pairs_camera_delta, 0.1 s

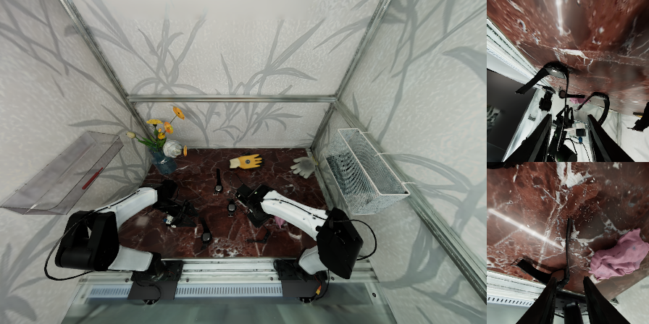R 84 267 696, 15 59 80, 79 -56 26, 37. L -227 269 692, 72 58 38, 0 -55 83, 47. Camera 800, 0 -64 -77

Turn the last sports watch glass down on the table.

R: position x=+3 y=+4 z=-2 rotation rx=-1.6 ry=+3.2 rz=-3.9 grip=+1 | L: position x=-9 y=-5 z=-9 rotation rx=+0.3 ry=+0.6 rz=+1.0 grip=+1
